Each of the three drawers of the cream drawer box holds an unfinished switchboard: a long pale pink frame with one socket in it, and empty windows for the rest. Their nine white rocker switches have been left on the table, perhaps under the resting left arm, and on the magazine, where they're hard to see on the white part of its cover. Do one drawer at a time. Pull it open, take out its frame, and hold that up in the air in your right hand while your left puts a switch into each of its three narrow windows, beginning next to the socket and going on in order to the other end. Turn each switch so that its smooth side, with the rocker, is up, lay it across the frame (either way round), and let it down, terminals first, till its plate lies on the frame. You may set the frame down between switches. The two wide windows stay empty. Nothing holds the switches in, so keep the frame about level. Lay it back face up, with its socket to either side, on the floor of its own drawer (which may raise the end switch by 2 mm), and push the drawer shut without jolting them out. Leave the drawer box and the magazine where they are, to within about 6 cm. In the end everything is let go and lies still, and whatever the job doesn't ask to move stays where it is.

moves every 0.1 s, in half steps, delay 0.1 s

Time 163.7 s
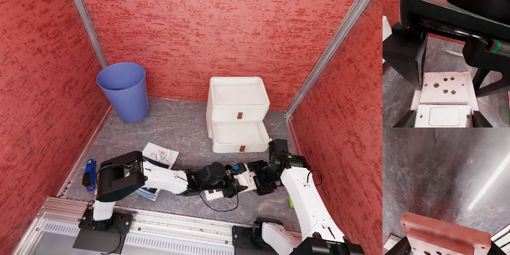C551 R567678324481596519523523405070 L558674323591537520523496403057

L498502500500498502514
L498502500500500502512
hold
hold
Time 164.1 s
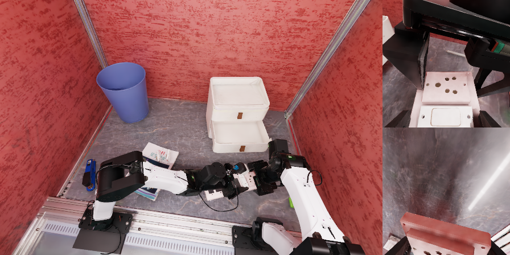C551 R567678324481596519523523405070 L558674323591537521524496403069

hold
L494482497496498502500
L485462496493496505500
L459454491485490512510
L436446488478484517510
L436442490479484513506
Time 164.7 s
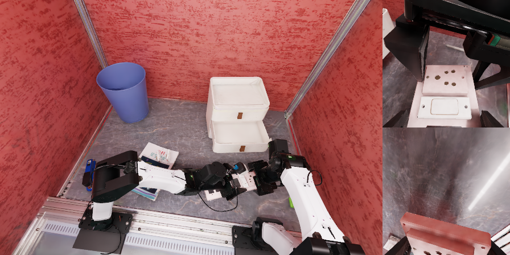C551 R567678324481596519523523405070 L553672321587545520526494404078

L428448491477480511500
L420462491475478511500
L410474489473476513500
L435474494481482508500
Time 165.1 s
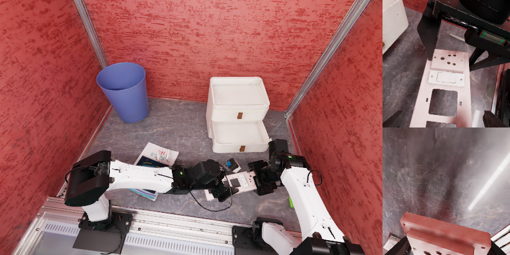C551 R567678324481596519523523405070 L541668319580555522534487407079

L435468496481480506500
L429470494481478506500
L412470492479474509500
L435466494484478504500
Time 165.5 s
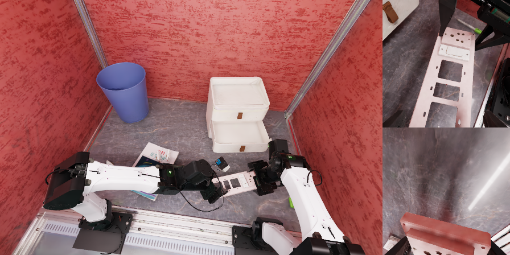C551 R567678324481596519523523405070 L529666317574563523543482412079

L435470498485478506500
L427482499483476510500
L413486500482472514500
L406488503480470517500
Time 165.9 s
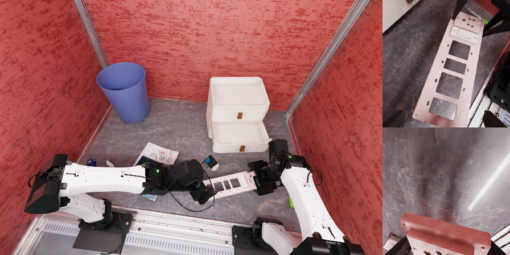C551 R567678324481596519523523405070 L519665315567570524552479417079

L404494506480468519500
L416500508482472518500
L415512514482470520500
L412518523481466522500
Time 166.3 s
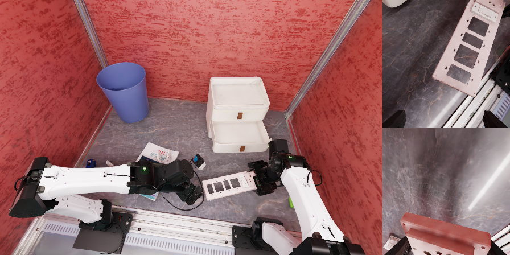C551 R567678324481596519523523405070 L506666314556579524562478425079

L430512523486470516500
L430518523482468516500
L428524525480466519500
L444516523483472512500
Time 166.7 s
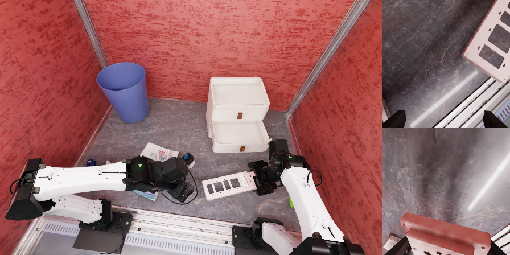C551 R567678324481596519523523405070 L495670317542587524575481436079

L442520519482470514500
L438524518478466515500
L426532523474460517500
L420540524470456522500
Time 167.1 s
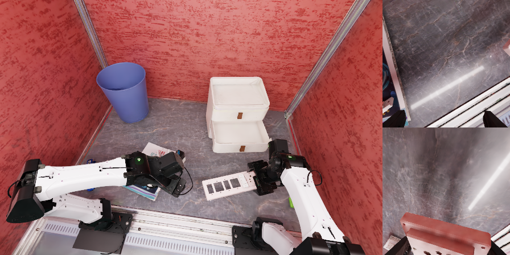C551 R567678324481596519523523405070 L486675321530593520585483450079

L422542518468458522500
L423544515468458522500
L429540513472460519500
L435534512474464519500
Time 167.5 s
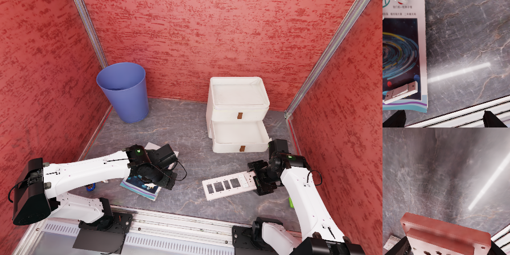C551 R567678324481596519523523405070 L474682324516598511595488470079

L449526508480470515500
L455522507481472512500
L462518505485476512500
L466516504487478510500
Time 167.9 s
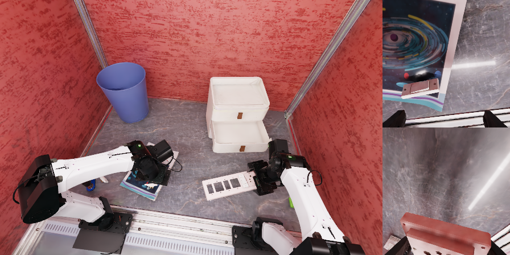C551 R567678324481596519523523405070 L467686326507600504598494483079

L476510503491484507500
L476508503491484507500
L478506503493486507500
L478506503493484507500
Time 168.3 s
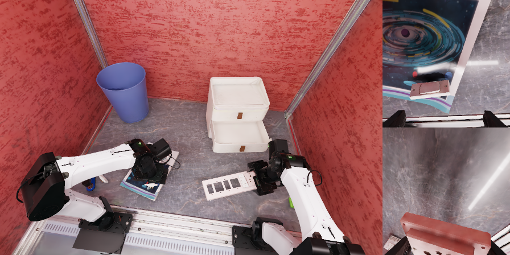C551 R567678324481596519523523405070 L464688327504600500599497488079

L478506503493484507500
L476508503491484507500
L476508503491484507500
L478506501493486507500
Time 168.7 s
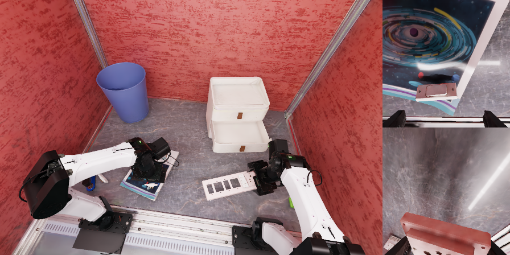C551 R567678324481596519523523405070 L462690328501600498600499493079

L484502498495490505500
L488500497496492502500
L490500499496492502500
L492498499496492502500
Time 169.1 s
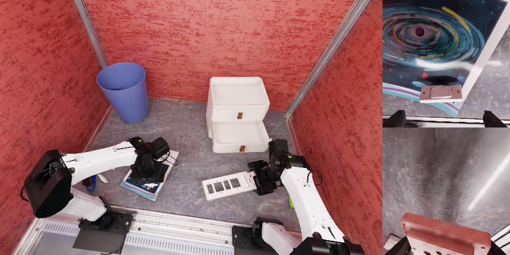C551 R567678324481596519523523405070 L461690328500600497600500494079

L492498499496492502500
L492498499496492502500
L494496501498494502500
L498496500
hold
